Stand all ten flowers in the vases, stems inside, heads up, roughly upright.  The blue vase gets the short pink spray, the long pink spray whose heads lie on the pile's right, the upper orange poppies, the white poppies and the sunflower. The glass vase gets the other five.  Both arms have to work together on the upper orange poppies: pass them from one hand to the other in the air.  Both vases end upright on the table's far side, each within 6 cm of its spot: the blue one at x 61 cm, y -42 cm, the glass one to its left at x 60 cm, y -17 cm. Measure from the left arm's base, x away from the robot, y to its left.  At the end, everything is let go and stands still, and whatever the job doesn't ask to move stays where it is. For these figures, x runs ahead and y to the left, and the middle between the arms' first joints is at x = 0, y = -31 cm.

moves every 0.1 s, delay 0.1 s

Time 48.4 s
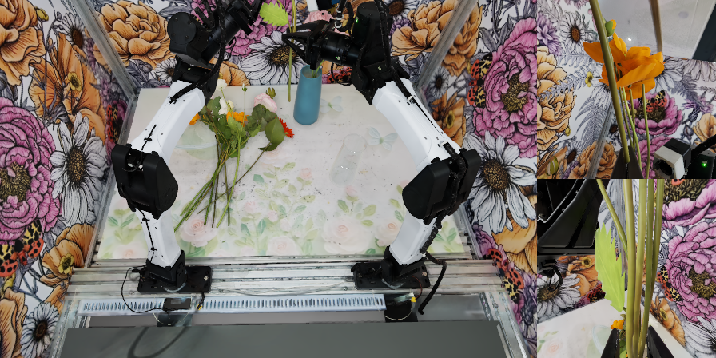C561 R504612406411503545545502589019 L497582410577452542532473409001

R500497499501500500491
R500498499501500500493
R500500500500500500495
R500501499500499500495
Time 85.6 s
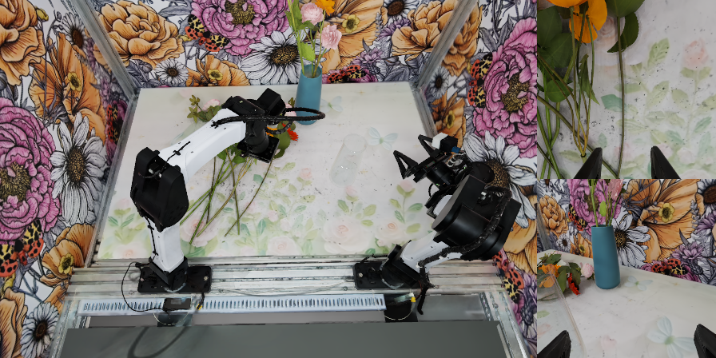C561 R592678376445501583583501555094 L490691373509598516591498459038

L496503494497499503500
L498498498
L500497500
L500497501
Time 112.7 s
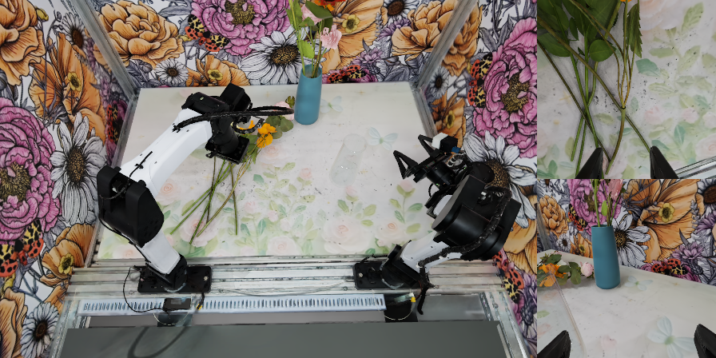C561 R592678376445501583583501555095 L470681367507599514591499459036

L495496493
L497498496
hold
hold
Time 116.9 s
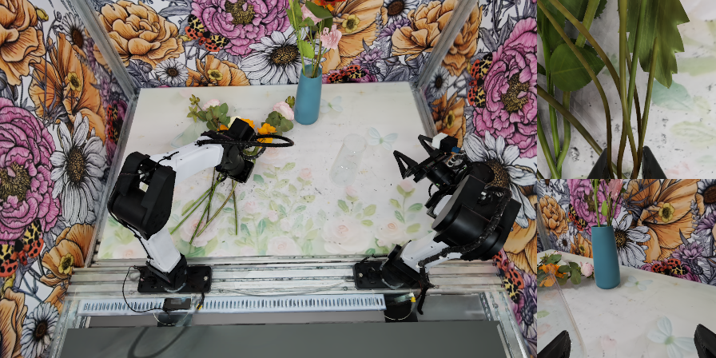C561 R592678376445501583583501555095 L472714371509598519590500457020

L501500500500500500489
L501500500500500500492
L501500500500500500493
L501500500500500500493
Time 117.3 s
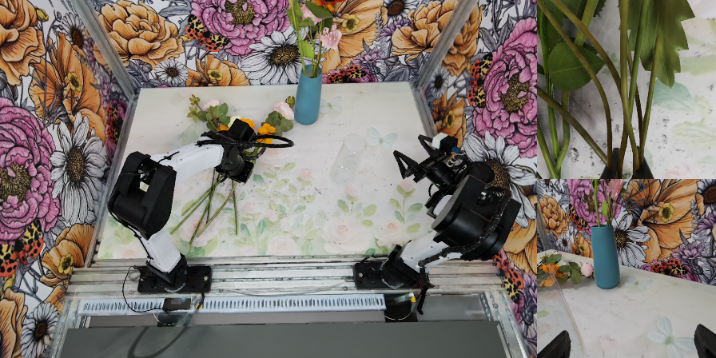C561 R592678376445501583583501555095 L472714371510598519590500457010

L501500500500500500494
L501500500500500500495
L501500500500500500495
L501500500500500500504
hold
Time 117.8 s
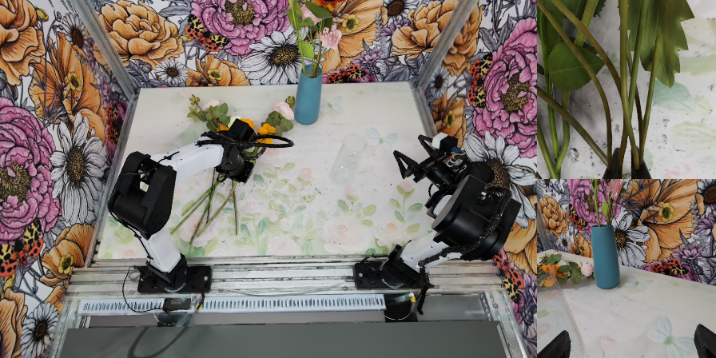C561 R592678376445501583583501555095 L472714371510598519590500457009

hold
hold
hold
hold
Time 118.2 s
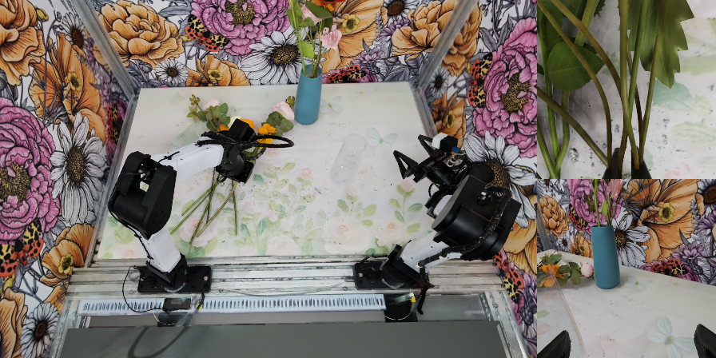C561 R592678376445501583583501555095 L472714371509598519590500457009

L503489497502500499500
L507478493503500498500
L509467490505500497500
L511456488508500496500
L512445488512499494500
L512440488514498493500
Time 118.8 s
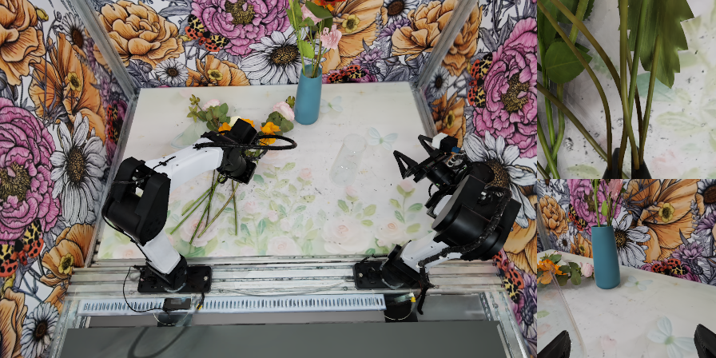C561 R592678376445501583583501555095 L475706368513596524589499455009

L512432486517498491500
L512427485520498490500
L511424486523497489500
L509423488524497488500
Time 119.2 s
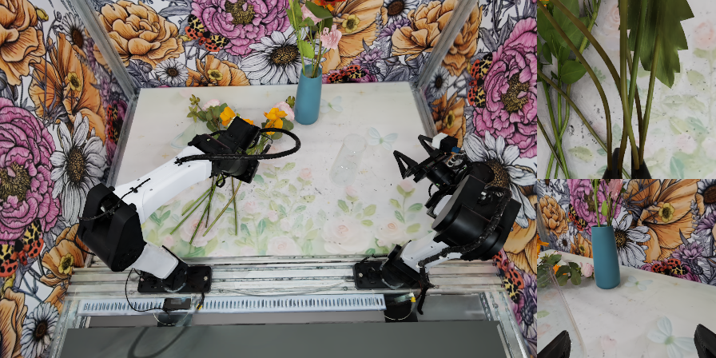C561 R592678376445501583583501555095 L481686363522589541589499454009

L506426491524496488500
L504427493525496487500
L505425495526496486500
L505422496528496485500
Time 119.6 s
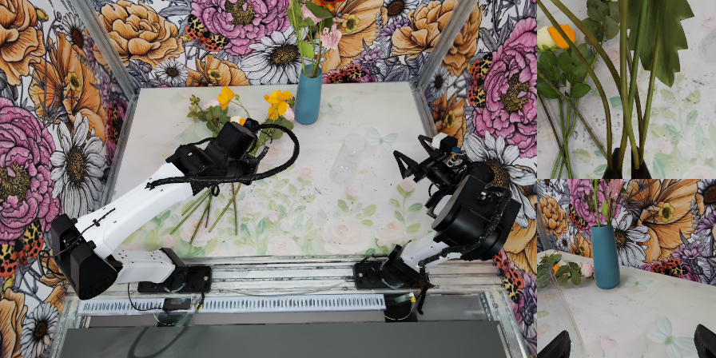C561 R592678376445501583583501555095 L483669358530576557588501453009

L509417498528497483500
L512413499528498481500
L517410500527501478500
L512429502521500481500
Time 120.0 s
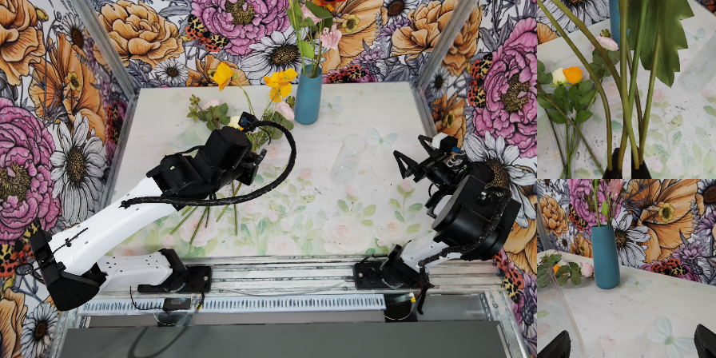C561 R592678376445501583583501555095 L487651355539558571587501451009

L514427501520502481500
L521424500519506480500
L530413498520510477500
L523427499517508480500
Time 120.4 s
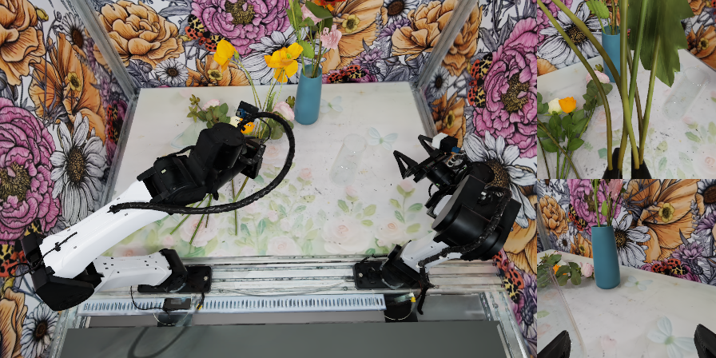C561 R592678376445501583583501555095 L493636355549543576585496447009

L528430497515511480500
L532430495515514480500
L539419493516517477500
L529430492514514480500
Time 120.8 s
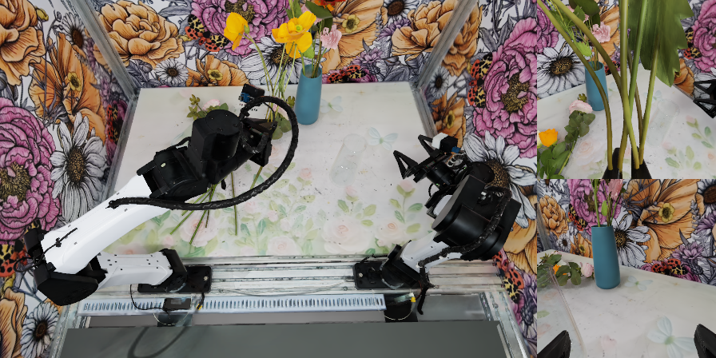C561 R592678376445501583583501555095 L502624357561529574579490439009

L527426490515515479500
L529423489515516478500
L523432490514513481500
L525427489515514479500
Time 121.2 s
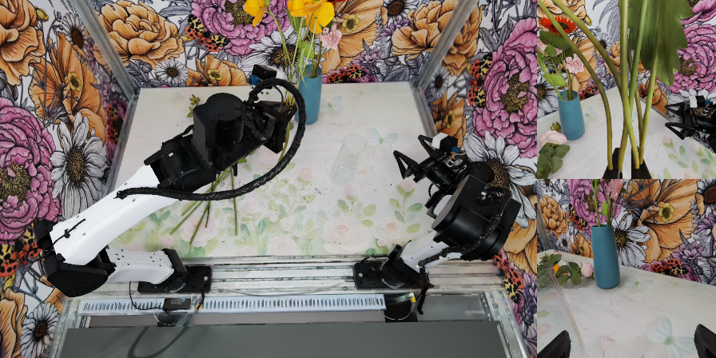C561 R592678376445501583583501555095 L512611357572516567569485429009

L527434491515514479500
L534433495516514477500
L530441496515512479500
L528455500514509481500
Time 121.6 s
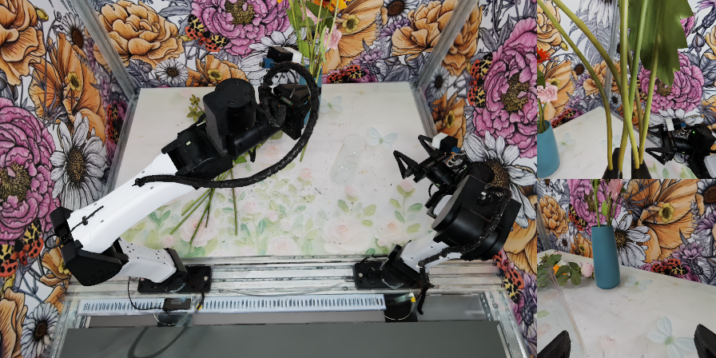C561 R592678376445501583583501555095 L524604359580503560559483421009

L526462504514507481500
L522464504513505482500
L523473506512504483500
L522478507511503484500
